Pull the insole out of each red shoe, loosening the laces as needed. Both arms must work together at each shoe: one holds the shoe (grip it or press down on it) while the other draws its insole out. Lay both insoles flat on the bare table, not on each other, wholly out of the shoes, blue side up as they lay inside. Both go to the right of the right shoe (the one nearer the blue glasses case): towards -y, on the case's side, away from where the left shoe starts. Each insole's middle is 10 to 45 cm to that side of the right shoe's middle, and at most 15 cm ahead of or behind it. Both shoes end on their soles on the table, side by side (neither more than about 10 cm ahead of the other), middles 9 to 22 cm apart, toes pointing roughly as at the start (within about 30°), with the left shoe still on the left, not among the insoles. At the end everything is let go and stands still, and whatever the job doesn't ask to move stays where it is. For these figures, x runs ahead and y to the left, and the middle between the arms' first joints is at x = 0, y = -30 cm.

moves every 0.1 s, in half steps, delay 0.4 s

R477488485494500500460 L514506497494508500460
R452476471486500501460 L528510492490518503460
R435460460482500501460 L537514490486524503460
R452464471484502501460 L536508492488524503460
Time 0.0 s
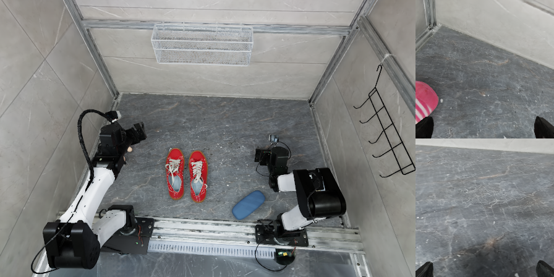C556 R572718384505545589600496497094 L421680385501542591594469514094

R462476466478508501460 L542504492488526503460
R459490458472508500474 L546498491488530503474
R445480449470506500491 L552498491486534503491
R462476462478508499500 L542496493488528503500
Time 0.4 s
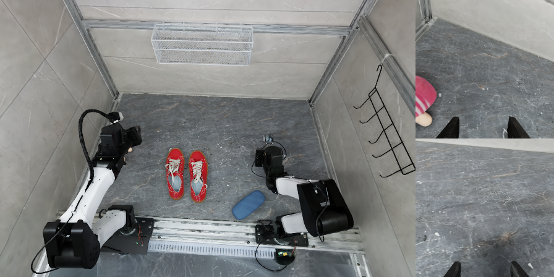C556 R562712380501548588600496501026 L424684384506548588595470510026

R466476460478510499500 L544500491488528503500
R463480454476510497500 L545504487486530503500
R447470447474508500500 L551504487486534503500
R464468460482510499500 L541498490490528503500
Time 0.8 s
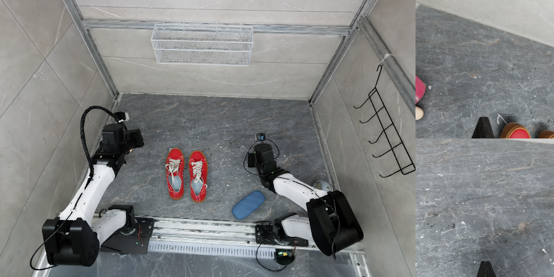C556 R552708375499558582600496503000 L429685383516554583596471501000

R468474460482512499500 L543500489490530503500
R465484454478512497500 L547500487488530503500
R449482447474508498500 L551502487484534503500
R466484462482508497500 L541498490488528501500
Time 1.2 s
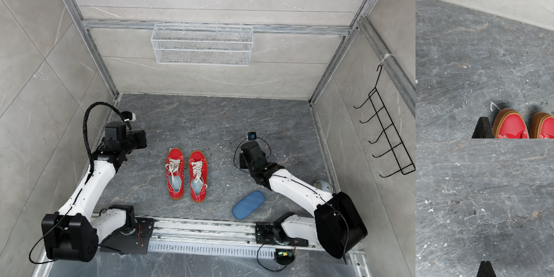C556 R542704369499566575600497504000 L435687381525560576595471492000

R470490460480510497500 L539500488488528501500
R465496454478510495500 L543504485488530501500
R443492449476508495500 L551506485486536501500
R462492462484508497500 L541500488490528501500
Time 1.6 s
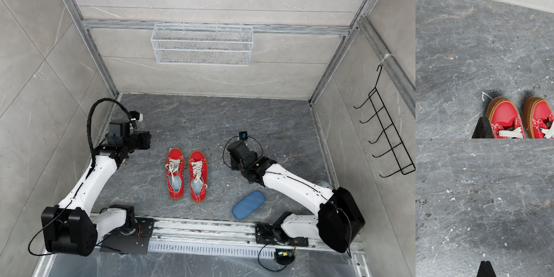C556 R532700363498573568600498505000 L440689380533566568594471482000

R468498462484508497500 L539500488488528501500
R465502456480508495500 L541500486488530501500
R443502451478506497500 L549504485484534501500
R456500461482506499500 L539502486488528501500
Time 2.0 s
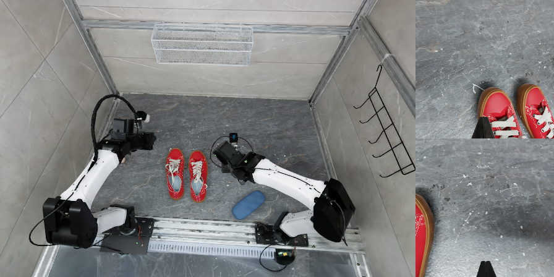C556 R523700357499580560600498505000 L445692378540571558592471473000

R459508458480506499500 L537504484488528499500
R457512454478506497500 L539504484488530499500
R437516448476504497500 L545506483484534499500
R453514455480502497500 L539502486488528499500
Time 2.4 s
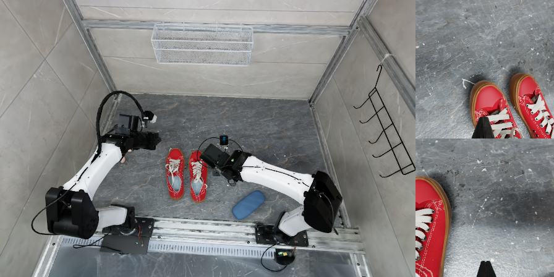C556 R514700352499584553600498505000 L450693377545575548588470464000

R457516454480504497500 L537502484488528499500
R455516455478504497500 L539504482486530499500
R439518448476504497500 L545506483482534499500
R453518457480502497500 L537504484486528499500
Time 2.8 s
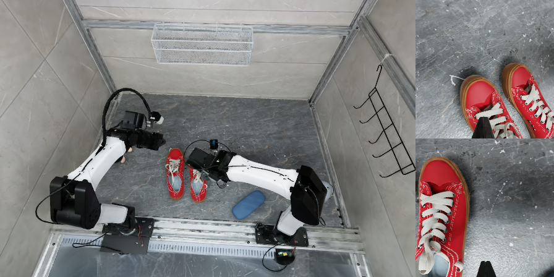C556 R505703346500589545600498505000 L455696377549578538584468456000

R457518452478504497500 L535506480486528497500
R455518453478504495500 L537506476484530497500
R439520446476502497500 L543508479482534497500
R455518455480502495500 L537506482484528497500
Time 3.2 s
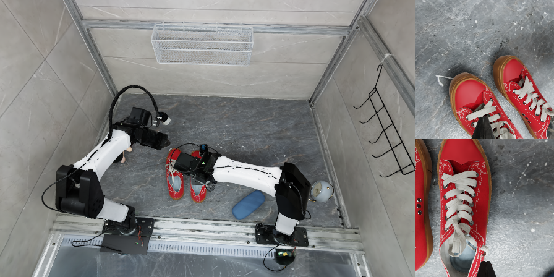C556 R495706340499593537600499505000 L459698376552581526579466449000

R484512467484502495500 L541510476480532497500
R505502482490504493500 L546514471476538499500
R511498489494504494500 L558520470472546500500
R510498493496502494500 L560524466468550500500
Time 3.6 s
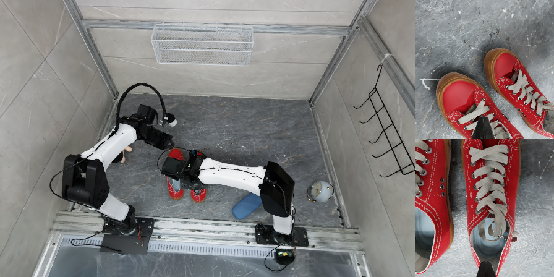C556 R485709334497596528600501505000 L464700375554583514573463442000

R510500493498502494500 L558524460466552500500
R510500495498502494500 L556522459464550498500
R508500496 L550520457464548498500
R506500498 L543516455466542498500
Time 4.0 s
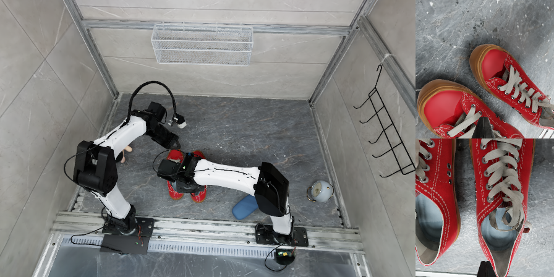C556 R484709333498597525600501504000 L471705375553585496562458434000

R504502498 L533510456468536500500
L522500459474524498500
L518496461476520497500
L516496463478518497500
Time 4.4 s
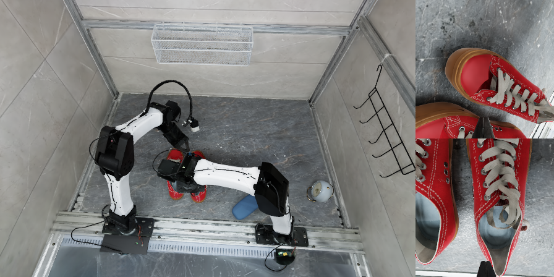C556 R485709332500597524600499503000 L480711373547584472545450426000

L518498469478518499500
L520502469478518499500
L518500467476516499500
L516500467476516499500
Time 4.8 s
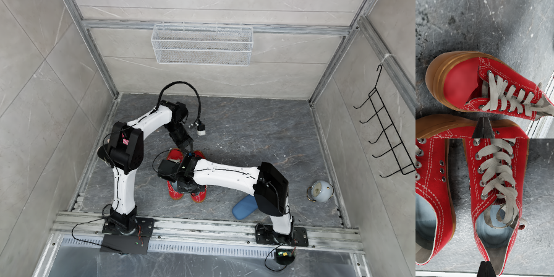C556 R486709332501597524600499503000 L482712372544583465539447425000

L512498467478512499500
L508494469480508499500
L504490470482506499500
L504488474484504499500
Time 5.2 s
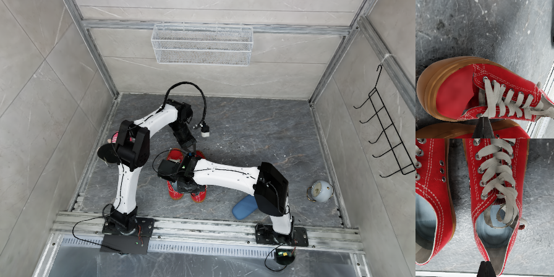C556 R486709332501597524600499503000 L485714371540582458534444424000

L505490476484502499500
L505492476484502499500
L503494478486502499500
L501494482488500499500
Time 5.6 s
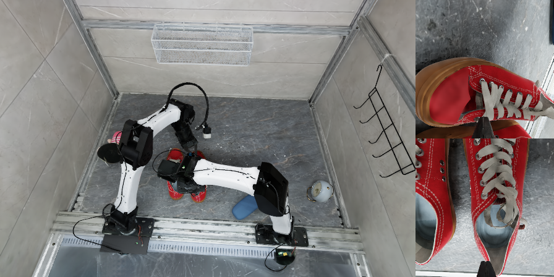C556 R486709332501597524600499503000 L486714371539581456532443424000

L499494490494500498500
L500496496
hold
hold
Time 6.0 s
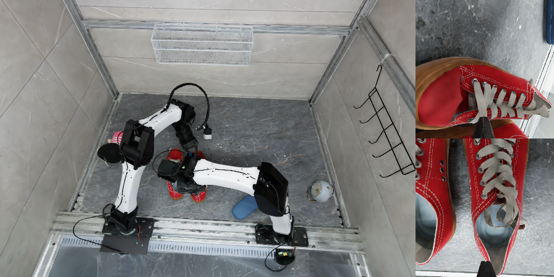C556 R486709332501597524600499503000 L486713368539578451531439427000

hold
R492522508496500500500 L506518506500504500500
R485546517490500499500 L515534509500506500500
R487552519490500499500 L512542507500506502500
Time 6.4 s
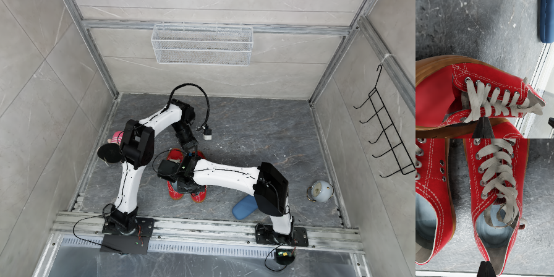C556 R486709332501597524600499503000 L487713367539577449530437428000

R491546521492500502500 L508542500
R507524518496500504500 L504536502
R521516513 L500536502
R535512508 L498540500
R547512507 L498542498
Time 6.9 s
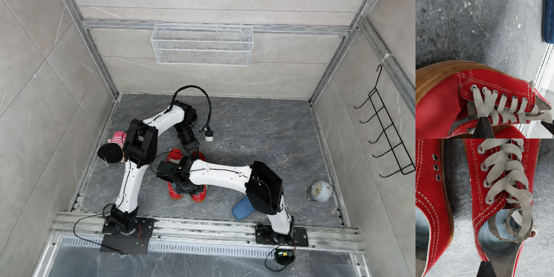C556 R484716333503598520600496503000 L488717368537576447529436429000

R553510509 L498534500
R565508508 L498526500
R566502506498500494500 L498526500
R562492504 L498526500
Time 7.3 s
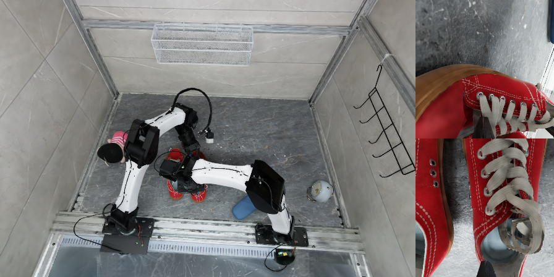C556 R486717334498598520600501504000 L488721368538576448529437428000

R554494503498498494500 L498526500
R540498502 L498526500
R526508504 L498526500
R520516505 L498526500
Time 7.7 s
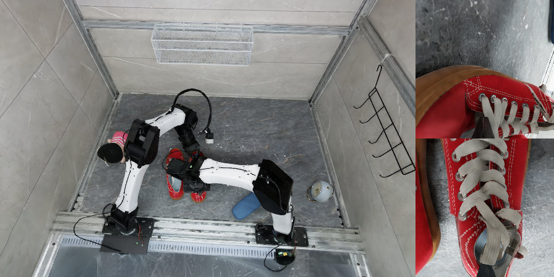C556 R492717335498598520600501503000 L488721368538576448529436428000

R511522509 L498526500
R503526510 L498526500
R493528512498500498530 L498526500
R489530513496500496530 L498526500
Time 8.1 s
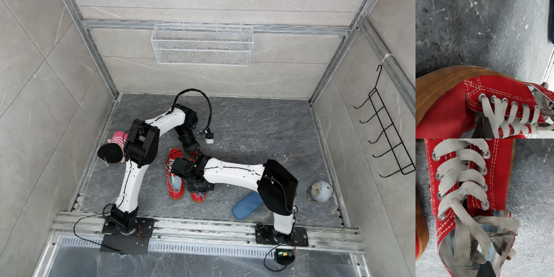C556 R494718335500598519600500504000 L488721368538576448529436428000

R483524515494500498521 L498526500
R477520517492500500500 L498526498
R483524515490500501500 L498524498
R493530512488500499500 L496524498
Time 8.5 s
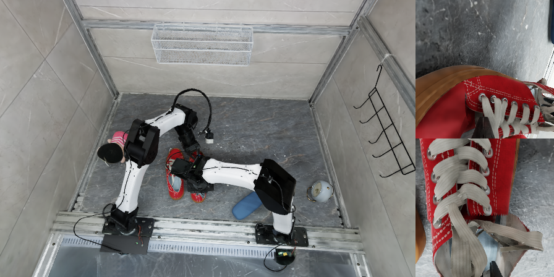C556 R493721335501598518600498504029 L488721368539576448529436428000

R501528510490500499500 L496524498
R503526510492500498500 L496524498
R503524510494500500500 L496524498
R501526510 L498526498504504504500
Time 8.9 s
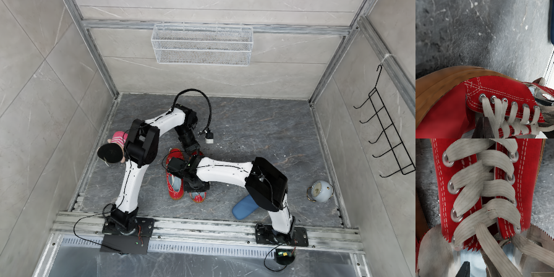C556 R489724337501599514600499504029 L488721368539576448529436429000

R501528510494500500500 L496524498504504504500
R501530510 L496524498504504504500
R503526510 L496524498504504504500
R503520510 L496524498504504504500
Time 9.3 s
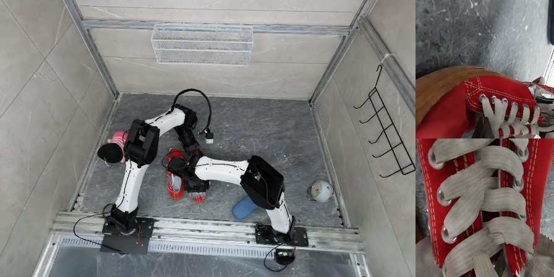C556 R490727337502599511600498504030 L488721368539576448529436429000

R503518510 L496524498504504504500
R503518510 L496524498504504504500
R503518510 L496524498504504504500
R503516510 L496524498504504504500
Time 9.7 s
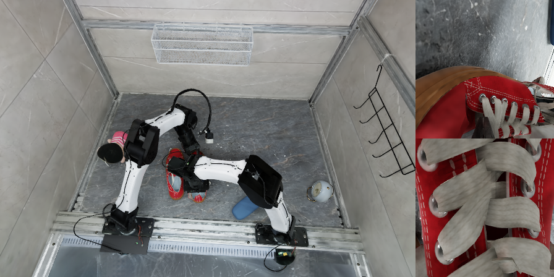C556 R489728337502600509600498504030 L488721368539575448528436429000

R505514510 L496524498504504504500
R504512508 L496524498504504504500
R504512508 L496524498504504504500
R504510508 L496524498504504504500
